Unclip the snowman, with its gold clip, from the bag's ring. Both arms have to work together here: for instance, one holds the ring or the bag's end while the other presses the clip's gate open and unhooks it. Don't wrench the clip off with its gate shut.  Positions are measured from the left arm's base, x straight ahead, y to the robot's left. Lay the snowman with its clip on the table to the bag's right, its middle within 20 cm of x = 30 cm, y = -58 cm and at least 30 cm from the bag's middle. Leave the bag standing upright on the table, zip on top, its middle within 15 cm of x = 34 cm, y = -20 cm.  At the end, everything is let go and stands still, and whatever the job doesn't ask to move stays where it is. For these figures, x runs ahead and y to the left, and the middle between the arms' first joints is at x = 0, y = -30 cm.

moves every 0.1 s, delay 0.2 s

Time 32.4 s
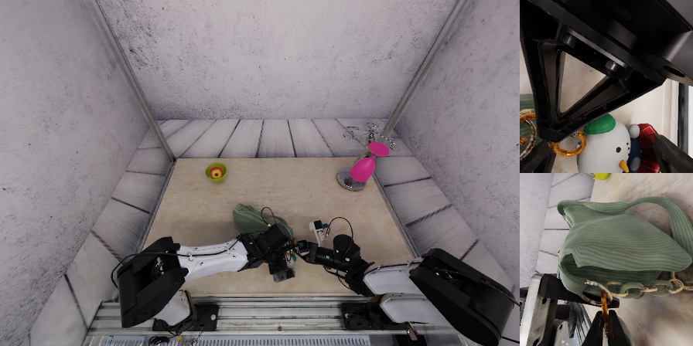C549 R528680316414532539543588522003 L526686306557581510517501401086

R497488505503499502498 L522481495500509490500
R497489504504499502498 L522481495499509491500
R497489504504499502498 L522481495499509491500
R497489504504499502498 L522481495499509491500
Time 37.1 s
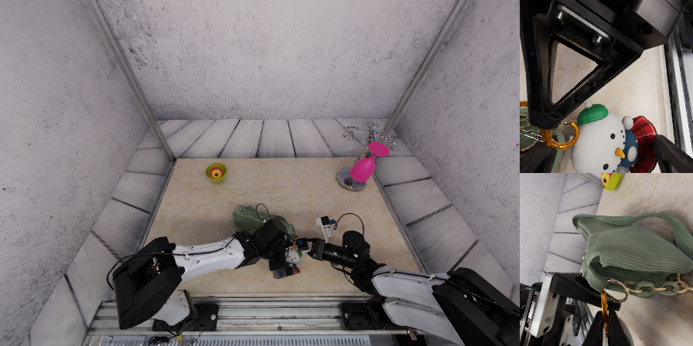C549 R533675318413527541540588526003 L528681307567574506508501400086

R502511491497498498498 L497502506
R500509492497498499498 L499500508503497501500
R499506494498498499498 L500500508503497500500
R499504496 L500500508503497500500
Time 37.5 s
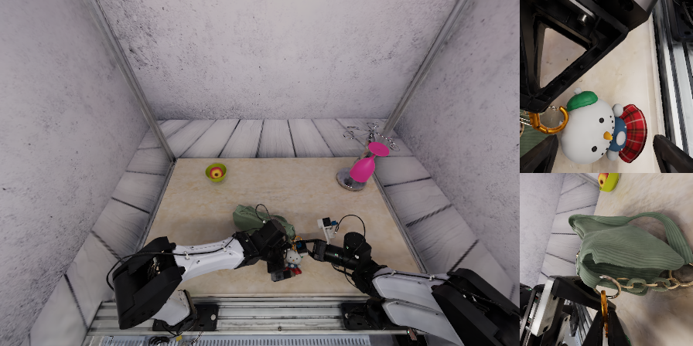C549 R534676317414528542541588525003 L527683304565576501506496400086

R499503497 L500500508503497500500
R500503498 L501499507502498500500
R500503498 L501499505
R500503498 L501499504
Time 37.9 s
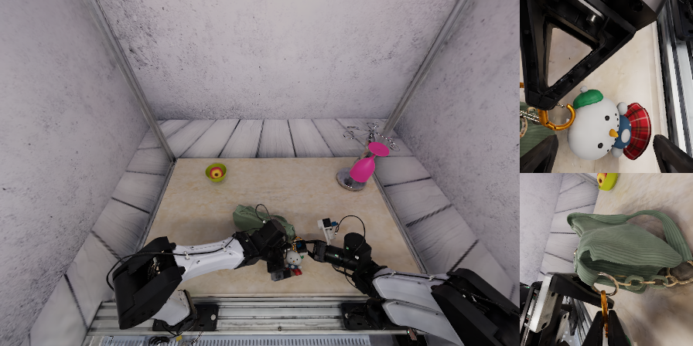C549 R535677317414529542541587525003 L526683305565576503507498400086

R500503497 L502499503
R500502498 L502499501
R500502498
hold
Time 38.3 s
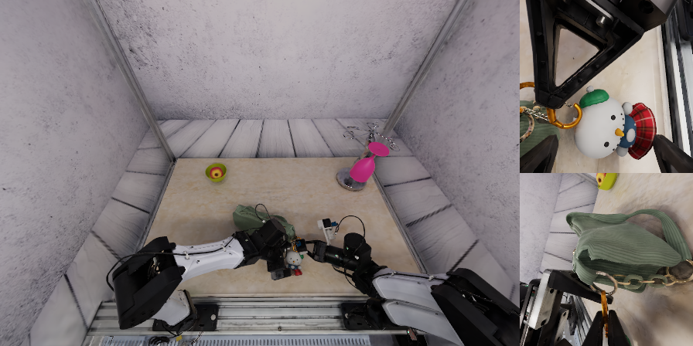C549 R535677317414529541542587525003 L526683306565576504508499400086

hold
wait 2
R503498498 L497495499
R506497496 L494490498
R516495494500501500498 L486481496
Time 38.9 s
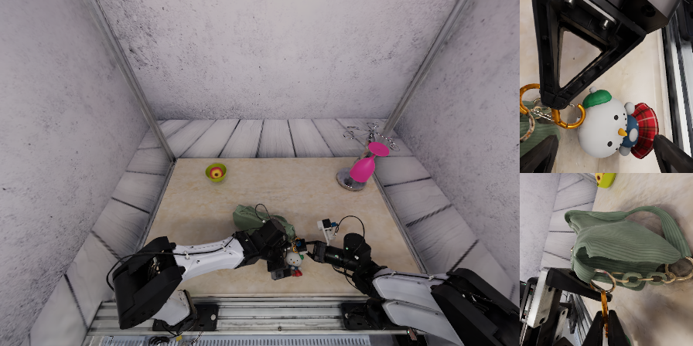C549 R535678316414530541542588524003 L526683306565576504508499400086

R524494494499502500498 L480472494
R534498500497504499498 L478468493
R537504504494505498498 L477471490
R532510504491504497498 L480480489498502501500
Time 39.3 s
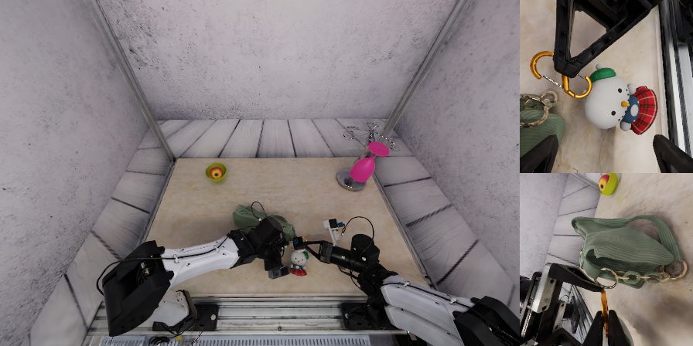C549 R540674316415527545541587526003 L523678306565576506510500400086

R529508506491503498498 L484486489498503501500
R530499512494503499498 L488488490498503501500
R533494518496505500498 L489488491498503501500
R523494513498502500498 L492489492
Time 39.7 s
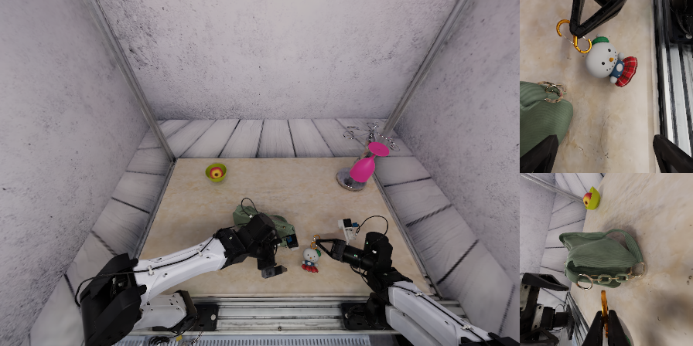C549 R553677320421532552545588515003 L518672305565576507510500401086

R521495511498501500498 L495490493
R525495514498502500498 L497493493
R533493520498506499498 L498493494
R525492516500504499498 L499493495500502498500
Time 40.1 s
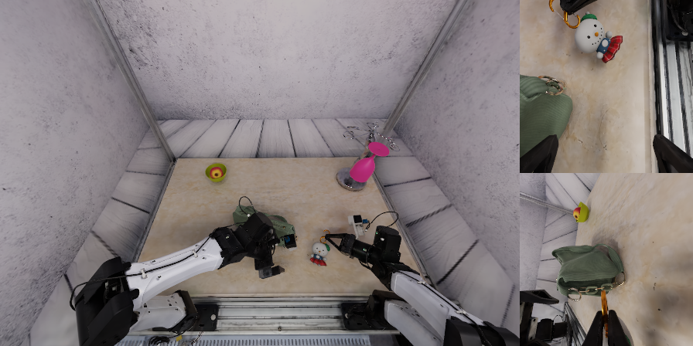C549 R563677325425536556547588507003 L516671304564577506510500401086

R523495515500503499498 L499492495500502498500
R526496517500503500498 L500493496
R533497523499505500498 L500496497
R526495519500503500498
